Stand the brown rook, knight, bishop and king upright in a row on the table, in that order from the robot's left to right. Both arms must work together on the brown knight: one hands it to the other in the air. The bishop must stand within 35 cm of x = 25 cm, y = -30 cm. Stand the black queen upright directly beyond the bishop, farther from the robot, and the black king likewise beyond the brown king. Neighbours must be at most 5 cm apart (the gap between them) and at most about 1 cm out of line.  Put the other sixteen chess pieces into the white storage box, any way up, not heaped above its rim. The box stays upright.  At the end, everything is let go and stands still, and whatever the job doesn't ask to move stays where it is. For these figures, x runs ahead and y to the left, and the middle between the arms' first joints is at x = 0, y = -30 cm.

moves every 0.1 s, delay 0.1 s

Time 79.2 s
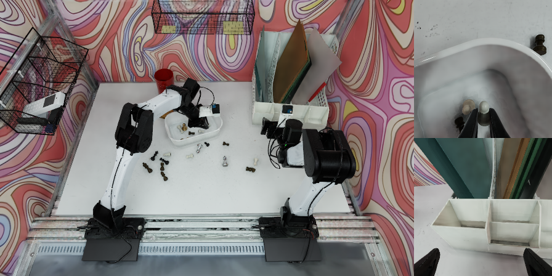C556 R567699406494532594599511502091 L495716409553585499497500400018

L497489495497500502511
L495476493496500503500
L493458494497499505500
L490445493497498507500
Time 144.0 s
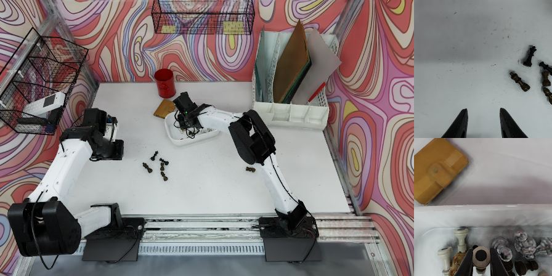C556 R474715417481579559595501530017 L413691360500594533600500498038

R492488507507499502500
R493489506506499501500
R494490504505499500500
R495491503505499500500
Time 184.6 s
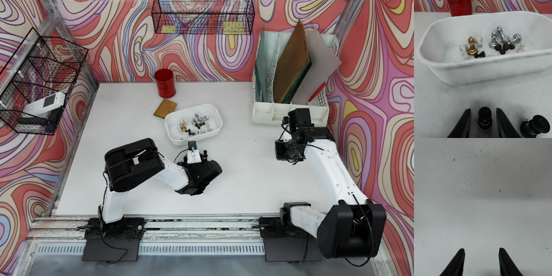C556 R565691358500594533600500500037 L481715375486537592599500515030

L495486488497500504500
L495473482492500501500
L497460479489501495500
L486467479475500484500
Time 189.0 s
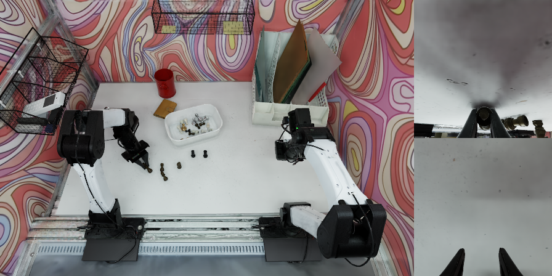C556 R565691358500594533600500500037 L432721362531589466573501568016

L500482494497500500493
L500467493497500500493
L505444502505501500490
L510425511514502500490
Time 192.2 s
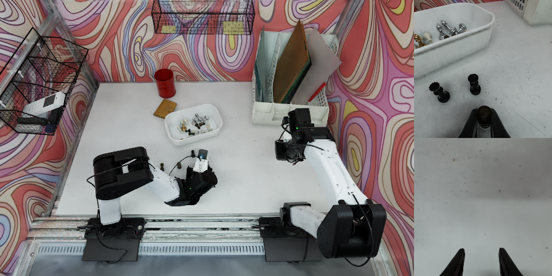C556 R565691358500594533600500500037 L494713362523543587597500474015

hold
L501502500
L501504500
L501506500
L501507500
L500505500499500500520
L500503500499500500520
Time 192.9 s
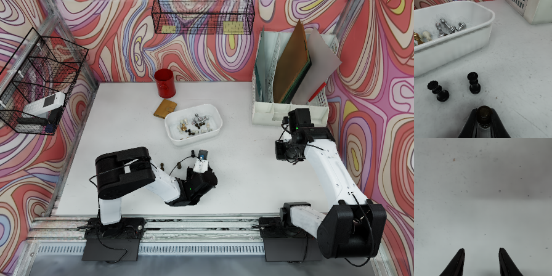C556 R565691358500594533600500500037 L494714362523543587597501474018

L499504499499500501515
L498505499
L494496494498500503500
L491486488496500505500
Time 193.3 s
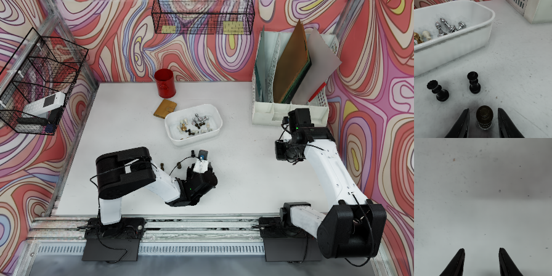C556 R565691358500594533600500500037 L494714362523543587597501474033

L487475482490500503500
L484464480485499499500
L473476480470495493500
L464494478455493490500
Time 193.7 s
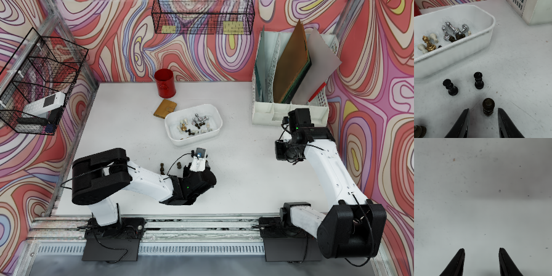C556 R565691358500594533600500500037 L491703357525551583596496474033

L450511475441488489518
L441519470432484489518
L439520462428480491509
L440516456425478491500
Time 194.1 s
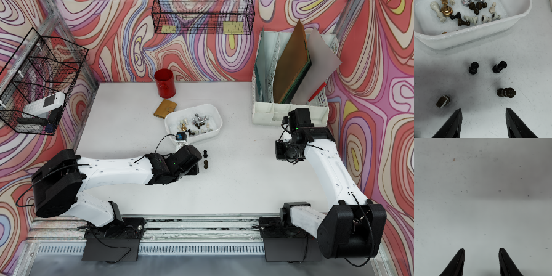C556 R565691358500594533600500500037 L475702358522583551597475500051

L441514458426475494500
L443512460428473496500
L454521465438477499500
L464525469449481501500
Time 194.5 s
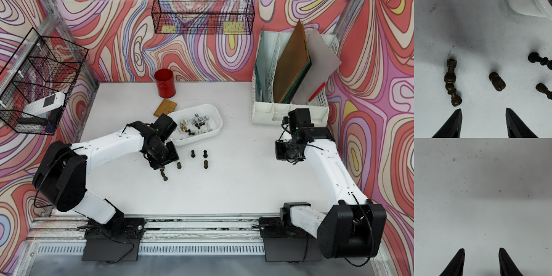C556 R565691358500594533600500500037 L455708357516599498588486545051

L482525475468489499500
L496523483483495498500
L502517486491498497500
L502518487493499497500
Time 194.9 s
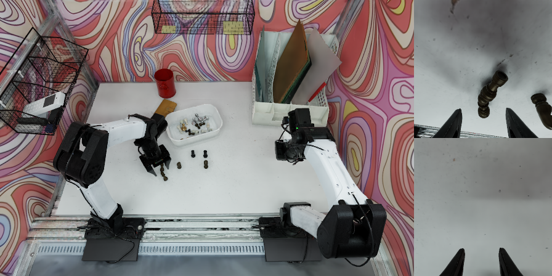C556 R565691358500594533600500500037 L450717354515596478584499554051

L501514491493499498500
L501508496493499498500
L501503497494499498500
L502498496494499498500
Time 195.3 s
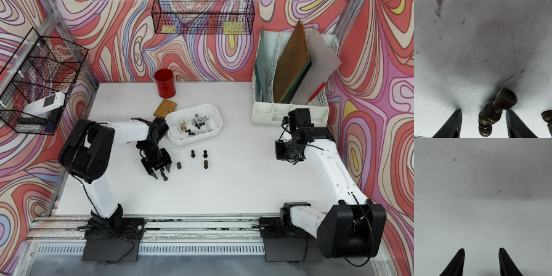C556 R565691358500594533600500500037 L450721354515596476585500553051

L502498494495498498500
L502498494495498498500
L501498494495498498500
L501498494495498498500
L501498494495498498500
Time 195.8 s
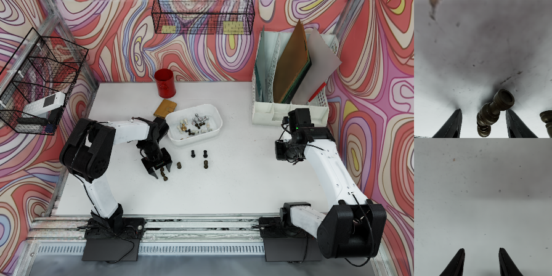C556 R565691358500594533600500500037 L451721354516596476585500553051

L501498494495499499500
L500498494496499499500
L499498495
L499498497
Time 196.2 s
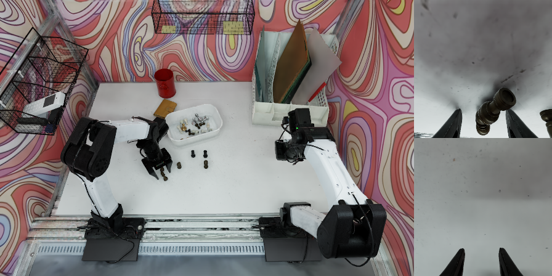C556 R565691358500594533600500500037 L451721353518594472584500554051

L499499498
hold
hold
hold
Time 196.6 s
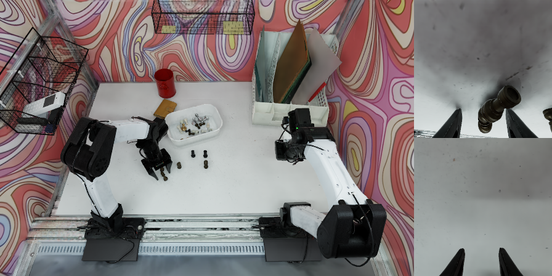C556 R565691358500594533600500500037 L451721352518594471584501554051

L499500501501500501460
L499499501501501501460
L498499499500501501474
L498499497499500501493
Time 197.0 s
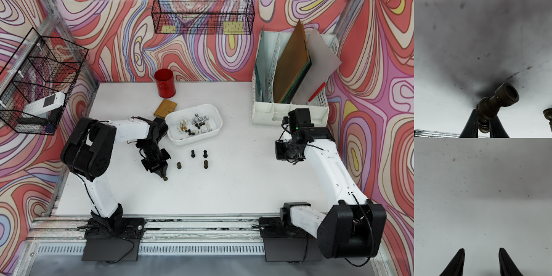C556 R565691358500594533600500500037 L451721352517594471584501554013

L497484496499500502494
L496470495498500503494
L500450505508501504490
L504436516519501504490
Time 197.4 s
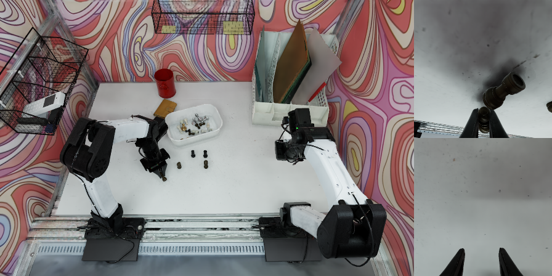C556 R565691358500594533600500500037 L451715352517594470584503555013

L516443526541504507490
L528457532557507509490
L535475530566509513490
L537486534570507514490
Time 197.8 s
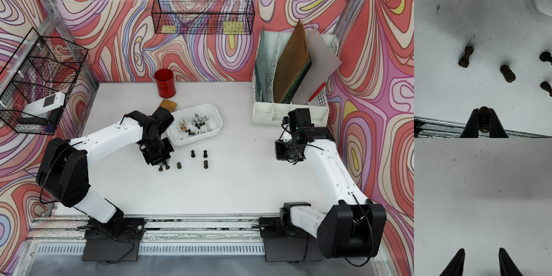C556 R565691358500594533600500500037 L459700354511599512591485538013

L536489537570504514490
L537484539570502512490
L538481537568500510490
L539482532566499510490
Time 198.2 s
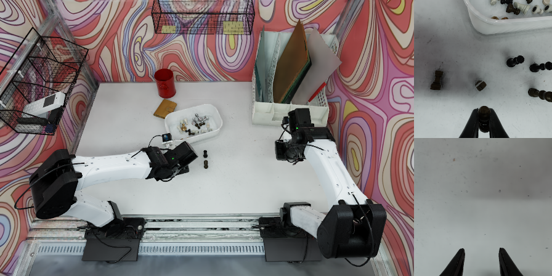C556 R565691358500594533600500500037 L470704357502576565598487512013

L532490525558498510490
L526493519550497508490
L518496515539496503490
L514499510529496500490
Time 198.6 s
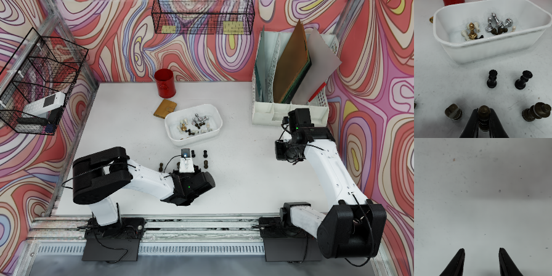C556 R565691358500594533600500500037 L479712361497541591600502502013

L507502506519496498490
L503507503512497497490
L500502501509497496490
L499497501507498496490
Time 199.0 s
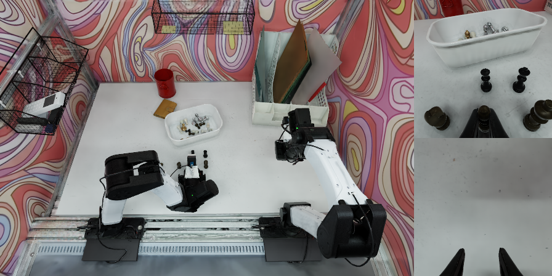C556 R565691358500594533600500500037 L480716362495530595600504504013

L499495500505498497490
L499495500504498497490
L499495499504498498490
L499495499504498498490
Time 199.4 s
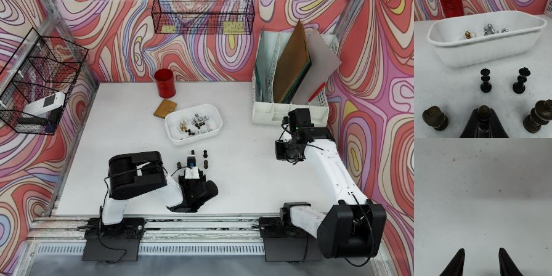C556 R565691358500594533600500500037 L480716362495529596600503504013

L499496499504499498490
L499497500503499498490
L498499500
hold
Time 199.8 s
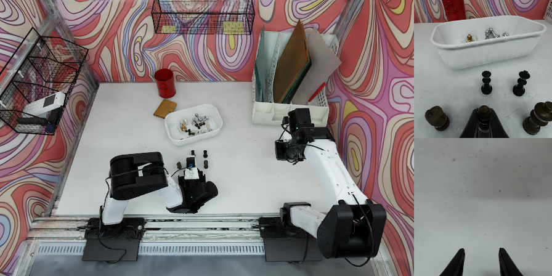C556 R565691358500594533600500500037 L480715362495526596600501505013

hold
hold
hold
hold
